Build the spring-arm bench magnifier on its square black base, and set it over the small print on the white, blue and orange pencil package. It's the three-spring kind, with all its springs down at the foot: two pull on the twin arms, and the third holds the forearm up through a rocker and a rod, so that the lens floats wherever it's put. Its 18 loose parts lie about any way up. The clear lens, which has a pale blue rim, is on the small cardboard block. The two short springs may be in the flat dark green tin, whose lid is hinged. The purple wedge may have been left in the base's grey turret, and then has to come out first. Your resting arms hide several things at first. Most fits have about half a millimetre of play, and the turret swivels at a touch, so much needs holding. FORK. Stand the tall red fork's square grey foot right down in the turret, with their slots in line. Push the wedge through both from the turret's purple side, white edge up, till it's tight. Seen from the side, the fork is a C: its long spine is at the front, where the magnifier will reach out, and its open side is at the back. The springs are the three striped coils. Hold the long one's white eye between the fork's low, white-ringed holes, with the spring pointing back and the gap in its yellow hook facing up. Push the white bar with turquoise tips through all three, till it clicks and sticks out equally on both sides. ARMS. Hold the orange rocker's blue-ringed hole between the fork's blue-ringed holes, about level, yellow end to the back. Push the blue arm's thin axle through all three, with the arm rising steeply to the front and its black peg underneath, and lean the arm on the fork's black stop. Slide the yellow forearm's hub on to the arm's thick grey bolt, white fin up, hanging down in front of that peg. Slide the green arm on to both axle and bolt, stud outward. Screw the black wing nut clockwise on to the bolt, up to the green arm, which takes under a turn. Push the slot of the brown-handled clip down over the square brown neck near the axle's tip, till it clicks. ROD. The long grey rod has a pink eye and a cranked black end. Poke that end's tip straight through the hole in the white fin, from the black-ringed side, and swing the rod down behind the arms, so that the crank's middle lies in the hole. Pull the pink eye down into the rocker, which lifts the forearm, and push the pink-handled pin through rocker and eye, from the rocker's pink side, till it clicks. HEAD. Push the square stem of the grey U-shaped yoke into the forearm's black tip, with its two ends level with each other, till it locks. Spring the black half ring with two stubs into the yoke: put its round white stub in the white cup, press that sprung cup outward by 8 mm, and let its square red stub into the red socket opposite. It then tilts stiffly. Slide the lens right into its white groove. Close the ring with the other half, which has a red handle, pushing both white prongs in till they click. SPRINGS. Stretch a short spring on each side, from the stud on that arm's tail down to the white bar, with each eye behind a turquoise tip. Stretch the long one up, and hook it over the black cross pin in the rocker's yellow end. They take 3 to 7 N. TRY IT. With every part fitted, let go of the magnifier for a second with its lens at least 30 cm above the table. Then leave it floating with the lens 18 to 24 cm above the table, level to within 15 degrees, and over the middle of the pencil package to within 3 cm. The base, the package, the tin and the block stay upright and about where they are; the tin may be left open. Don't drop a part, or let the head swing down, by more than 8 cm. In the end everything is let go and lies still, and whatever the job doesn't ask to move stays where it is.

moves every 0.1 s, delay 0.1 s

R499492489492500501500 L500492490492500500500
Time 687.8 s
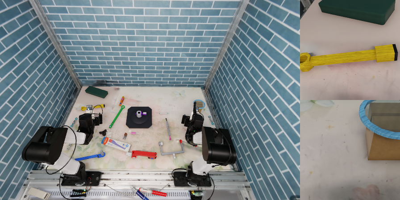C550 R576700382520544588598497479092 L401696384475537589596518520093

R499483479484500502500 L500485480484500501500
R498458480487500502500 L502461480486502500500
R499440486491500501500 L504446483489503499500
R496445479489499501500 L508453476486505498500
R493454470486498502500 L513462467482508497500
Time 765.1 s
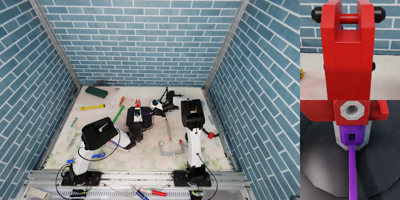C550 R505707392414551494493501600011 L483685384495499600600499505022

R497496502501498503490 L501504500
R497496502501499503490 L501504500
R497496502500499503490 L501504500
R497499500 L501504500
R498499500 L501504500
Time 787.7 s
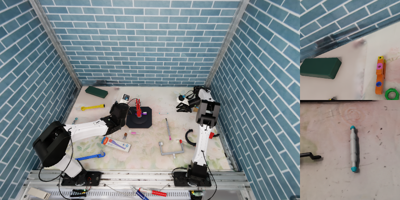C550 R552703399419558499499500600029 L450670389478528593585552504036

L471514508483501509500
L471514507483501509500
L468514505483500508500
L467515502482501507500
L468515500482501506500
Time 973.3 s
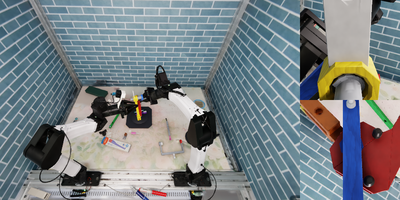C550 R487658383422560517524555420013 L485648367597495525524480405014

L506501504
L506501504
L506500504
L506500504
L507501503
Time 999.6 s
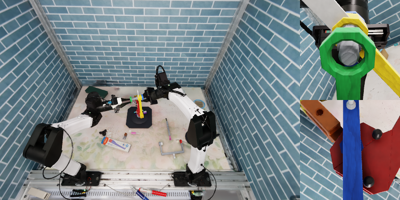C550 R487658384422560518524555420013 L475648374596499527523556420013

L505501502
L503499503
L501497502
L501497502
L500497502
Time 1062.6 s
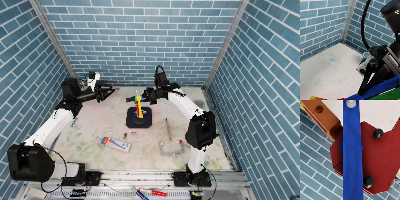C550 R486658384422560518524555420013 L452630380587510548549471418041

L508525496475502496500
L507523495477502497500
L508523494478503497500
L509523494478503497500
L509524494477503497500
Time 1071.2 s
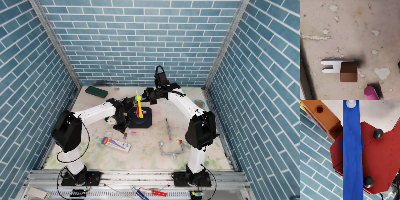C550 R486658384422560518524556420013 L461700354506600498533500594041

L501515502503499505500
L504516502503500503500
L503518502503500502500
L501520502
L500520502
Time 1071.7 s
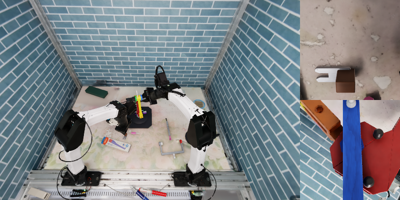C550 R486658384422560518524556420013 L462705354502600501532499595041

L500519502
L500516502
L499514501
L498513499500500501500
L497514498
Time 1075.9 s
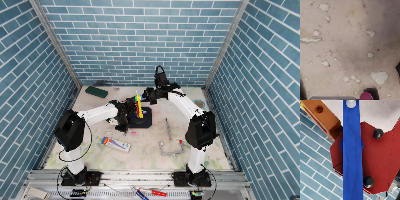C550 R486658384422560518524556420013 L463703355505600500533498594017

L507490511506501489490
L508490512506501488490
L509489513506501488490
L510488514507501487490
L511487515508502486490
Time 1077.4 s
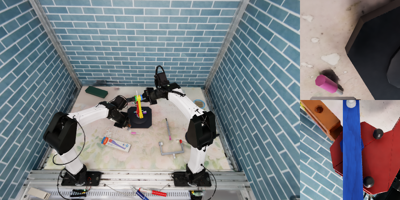C550 R486658384422560518524556420013 L467700364539591512534474591017

L512462528522509476490
L510459528524509476490
L509457526525509477490
L508454525526510477490
L509459520522508482490
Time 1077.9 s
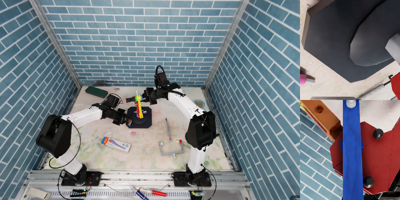C550 R486658384422560518524556420013 L467695370558578522531454583017

L509466516518506486490
L509471512514505490490
L507475510512504492490
L506476509511503493490
L505477509510502493490
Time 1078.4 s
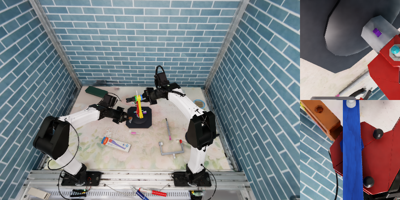C550 R486658384422560518524556420013 L469691372565571526530444577017

L504479509509502494490
L503485507507501496490
L502493505504501498490
L501497502
hold
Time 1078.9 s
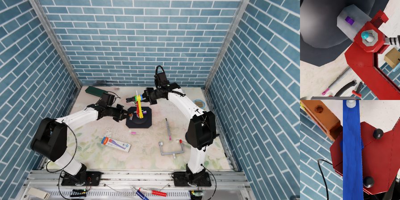C550 R486658384422560518524556420013 L470685375570565530528436572017

hold
hold
L497493504505502496490
L496484506511504492490
L494476507517506489490
L494470507521508488490
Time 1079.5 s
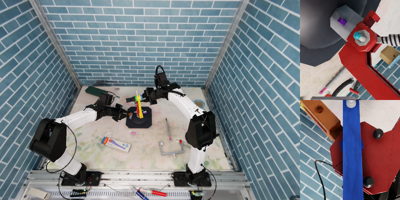C550 R486658384422560518524556420013 L468684376573560532527432568017

L495466505524510488490
L495465504526510488490
L494466500526510490490
L493466498527511491490
L493466499529511492490
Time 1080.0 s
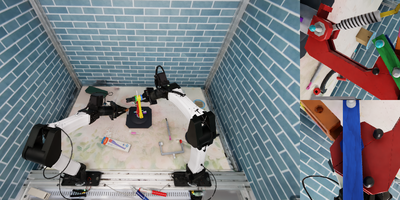C550 R486658384422560518524556420013 L464674377583540539521414546017

L494468499530510494490
L498473501530510496490
L502475503530510497490
L505479507530511498490
L507485509529511499490
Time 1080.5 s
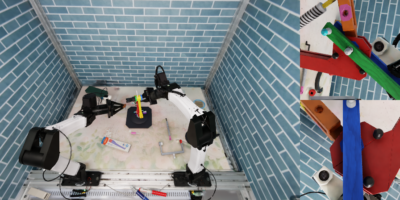C550 R486658384422560518524556420013 L461664377589521540517402513017

L509495510525510500490
L509497510523509500490
L508495509522507500490
L508494508522507500490
L507493507521506500490
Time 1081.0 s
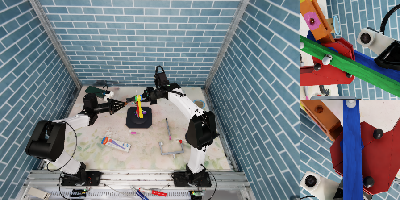C550 R486658384422560518524556420013 L464663380594511533516402486017

L507494507519506500490
L507495507518505500490
L506495507517504500490
L506496507516504500490
L506496507515504500490
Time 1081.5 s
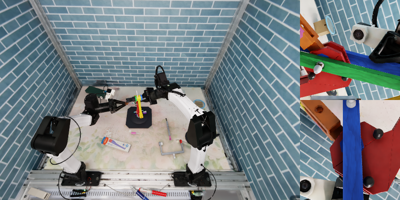C550 R486658384422560518524556421013 L465663380596505528514407467017

L506496507513503500490
L505497506511502500490
L505497506511502500490
L505498507510502500490
L506500508510502500490
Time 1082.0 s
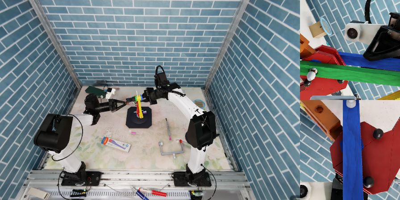C550 R486658383422560518524556421013 L466662381597501525513411456017

L507499508510501500490
L509500508508501500490
L510499508506500500490
L513501508504501500490
L512501507503500500490
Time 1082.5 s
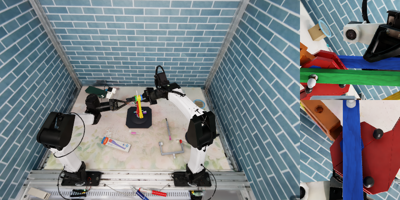C550 R486658383422560518524556421013 L467663381597500523512415449017

L509502508
L506501508
L505501509
L505501509
L505501509
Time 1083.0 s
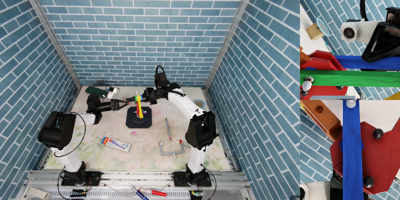C550 R486658383422560518524556421013 L468663381598499522511415448017

L504501507
L502501505
L501500503
hold
hold
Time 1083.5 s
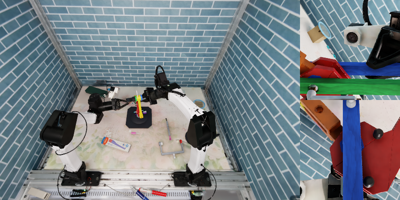C550 R486658383422560518524556421013 L469663383597499523512416447017

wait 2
L502500500
L504500500
L506500501
L506500501
L506501501500499499490
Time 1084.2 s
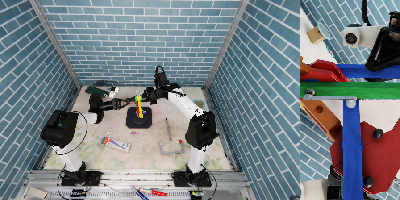C550 R486658383422560518524556421013 L471663383597499523511416447017

L505501501
L506501502
L505500502
L503499502
hold
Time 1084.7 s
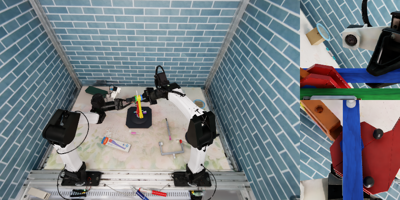C550 R486658383422560518524556421013 L474663384597498523511417446017

hold
hold
hold
hold
L500502500
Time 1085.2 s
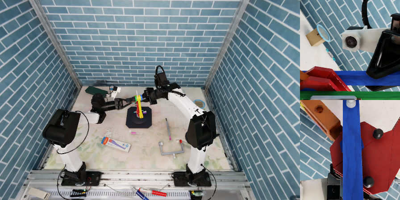C550 R486658383422560518524556421013 L474663384597498524511416446017

L501503501
L500505503
L499506504
L498505505
L498505504
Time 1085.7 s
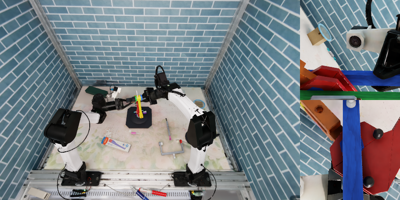C550 R486658383422560518524556421013 L474665385597498524511416448017

L497505505
L497506506
L497506506
L498506506
L498506506499497500490
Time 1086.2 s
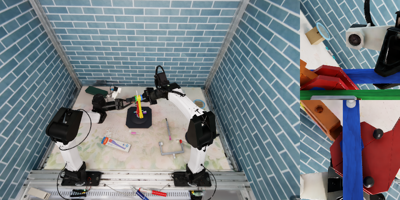C550 R486658383422560518524556421013 L474665385598497521510417445017

L498506506498497500490
L498506506498497501490
L498505506498496501490
L498505506498497501490
L498505506498497501490
L498505506498497501490
L499505505498497501490
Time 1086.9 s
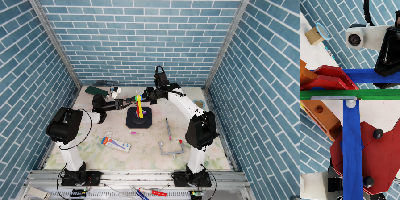C550 R486658383422560518524556421013 L474665385598497521509417445017

L499505505498497501490
L499505505498497501490
L499505505498497500490
L499505505498497500490
L499505505498497500490
L499505505498497500490
L499505505498497500490
L499505505498497500490
L498505505498497500490
L498506506497496501490
L498508506496496501490
L498509507495496501490
L498511508494495501490
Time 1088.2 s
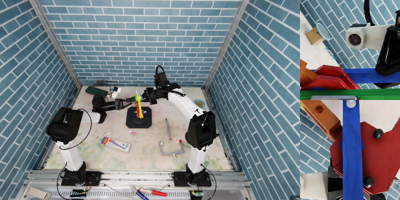C550 R486658384422560518524556421013 L474665385598497521510417445017

L498511507495495501490
L499506504497497501490
L498506504497497501490
L498506504497497501490
L498506504497497501490
L499506503497497501490
L499506503497497500490
L499506504496497500490
L498506504496497500490
L498506504496497500490
L498506504496497500490
L499506503497498500490
L499506503497498500490
L499503502498499500490
L500500501500500500490
L500500501500500500514
L500500501500500500507
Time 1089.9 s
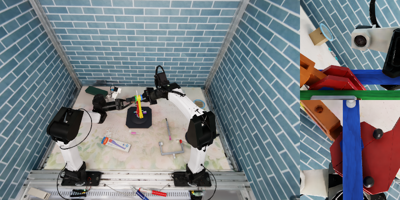C550 R486658384422560518524555420013 L474667386597498523511416446018

hold
L501498497
L501499497
L500499497
L500499497
L493500495
L487500493
L482500492
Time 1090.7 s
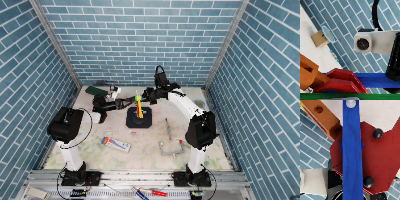C550 R486658384422560518524555420013 L473667387597498525512416447024

L484500492
L483500491
L482500491
L481500490
L482499489
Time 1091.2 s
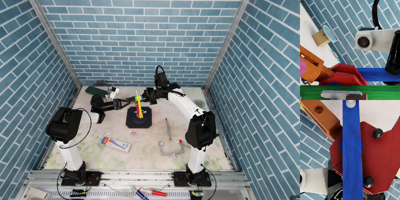C550 R486658384422560518524555420013 L469668387597498526513416447024

L489494486502504500500
L493490483503505499500
L494489483504506499500
L496487483505506499500
L499485483506507499500
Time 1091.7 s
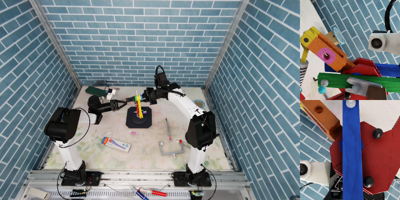C550 R486658384422560518524555420013 L464671388595500530515414452024

L500484483506507499500
L501484482506507499500
L501484483506507499500
L501485485506506499500
L500488490505505499500
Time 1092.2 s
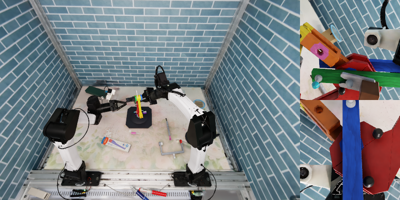C550 R486658384422560518523555420013 L464669386596499527514414450024

L500495494503503500500
L500499497
hold
hold
hold
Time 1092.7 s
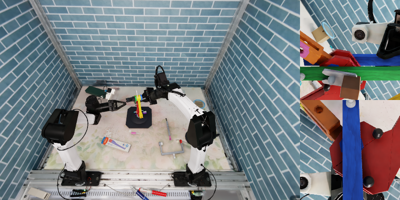C550 R486658384422560518523555420013 L464667384597498523511416446024

L500502501
L500502501
L500502501
L500502501
L500501502
hold
R499500499500505501490
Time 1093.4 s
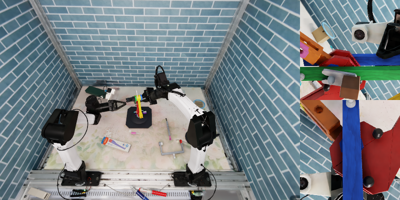C550 R486658384422560518523555420013 L464667384597498523511417446024

R497500499500511501490
R496500499500517501490
R495500500500520500490
R495500501499522501490
R495500501499522501490
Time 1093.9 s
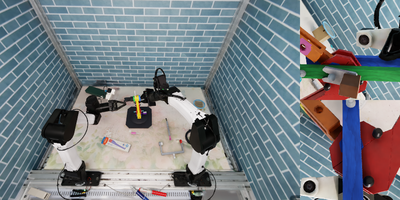C550 R485658383425559528513555418013 L464667384597498523511416447024

R496500502499517501490
R498500502499511501490
R499500502500507501490
R500501502501505501490
R500501502501504501490
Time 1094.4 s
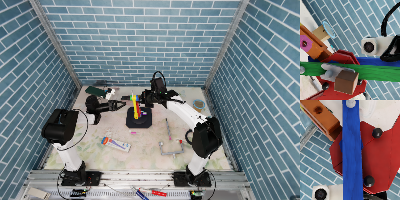C550 R484658383430560538501554416013 L464667384597498523511416447024

R500500501501503501490
R500501502
hold
hold
hold
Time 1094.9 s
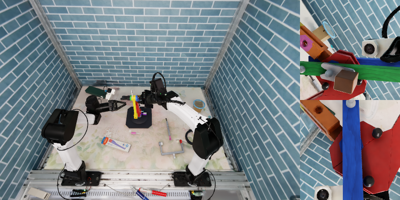C550 R484658382430559540498555416013 L464667384597498524511416447024

hold
hold
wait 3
R500500502500500500514 L498505497500500503513
R500500502500500500514 L496510494501500505513
R508495498500500500512 L494510490503500508508
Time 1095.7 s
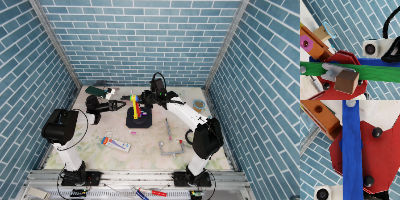C550 R482658381429558539499555416020 L464668384597499524512416446032

R526493502500505497500 L491510488505500509500
R538489502499507496500 L490513487508499510500
R543485498499507496500 L491519486509499511500
R540494499501505492508 L494526487509500512500
R535507502502503488508 L496529489510500514500
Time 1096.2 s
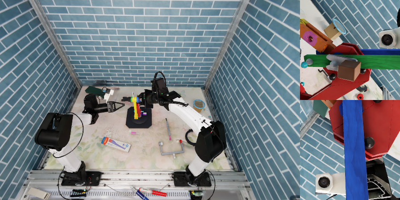C550 R484652378425555538500556417028 L462668382597506525521425437036

R530518504502501485505 L497532490512500516500
R530522507502501483500 L497535489514501517500
R532523509504501481500 L498537486515503519500
R534524511505501480500 L498538483515505520500
R537525512507499477500 L498537479515507520500
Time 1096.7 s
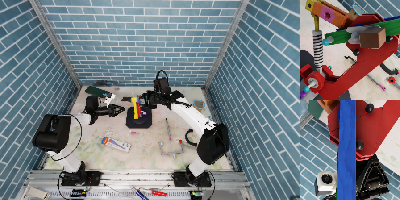C550 R488653376428560536511560421034 L460678380594520528535443426036

R540527513507498474500 L499536476515509520500
R543529513508496472500 L499535473515512520500
R544529513508495470500 L498535471514513520500
R545528512507493470500 L497534468513515520500
R546527510507492470500 L497531466512516519500
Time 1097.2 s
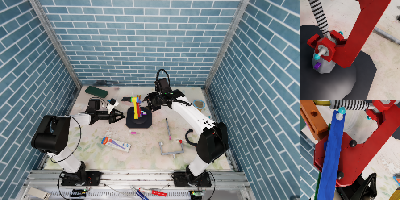C550 R494660376438570535533564431034 L459689375589537525538469413036

R547526508506491470500 L496529463512518518500
R548526506505490469500 L496527462511520517500
R548524505504489469500 L495525460510521516500
R549523503503488470500 L495524458509522515500
R550523501501487470500 L496518462507520512500
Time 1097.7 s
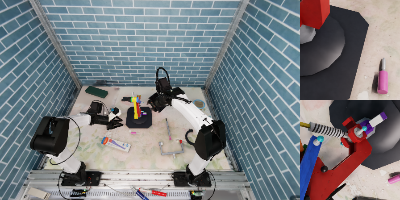C550 R502666377451581533560558445034 L457698365583553516523492403036

R551522499500486470500 L497513466505518510500
R550520498499485471500 L499509474502512506500
R551520495498485471500 L500505480499508503500
R551518494497484471500 L501503486498505500500
R551517492496484472500 L502502488496503499500
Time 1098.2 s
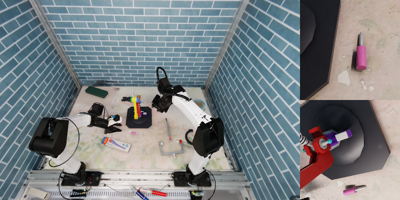C550 R510670376465589527583544464034 L455701358579561508508503400036

R551516491495483472500 L502502489496502499500
R551515490494482473500 L502501490496501499500
R551513489493482473500 L502501491496501499500
R550511488492483475500 L502501492497501499500
R545509489493487478500 L502501494497501499500
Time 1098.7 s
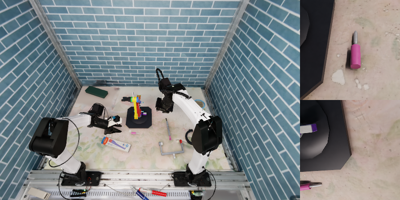C550 R519674373478595520596525487034 L455702357578562506506502400036

R542508489492489480500 L501500495
R540507490492491481500 L501500496
R539506490492492482500 L501500498
R539506490492493483500 L501499498
R537505491492496485500
